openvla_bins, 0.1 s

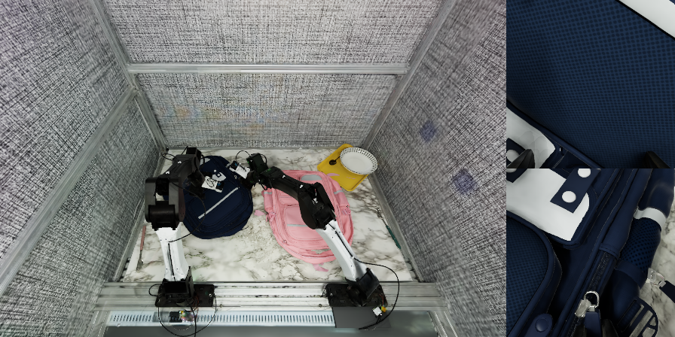R -64 53 1065, -61 13 78, 42 -78 46, 11. L -225 103 1002, 17 53 83, -23 84 -49, 76. Camera 886, 0 -64 -77

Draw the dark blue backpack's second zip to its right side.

130 131 125 129 129 120 0 128 128 126 131 127 128 212
